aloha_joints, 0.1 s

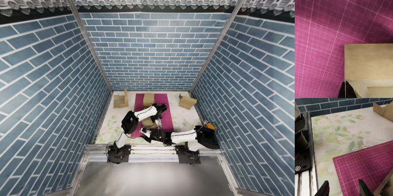R joints 78 86 34 27 6 2, 104 100 117, 29 86 -43, 95 -32 1, 41. L joints -54 121 102 -69 1 106, 246 -32 79, 2 -4 -100, -35 93 -5, 2. Camera -123 62 884, 64 -1 -76, 0 -100 1
[-0.948, 2.106, 1.779, -1.201, 0.010, 1.842, 0.02, 1.366, 1.509, 0.592, 0.473, 0.106, 0.039, 0.43]

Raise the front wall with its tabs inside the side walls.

[-0.944, 2.146, 1.745, -1.157, -0.035, 1.856, 0.02, 1.366, 1.509, 0.592, 0.473, 0.106, 0.039, 0.43]
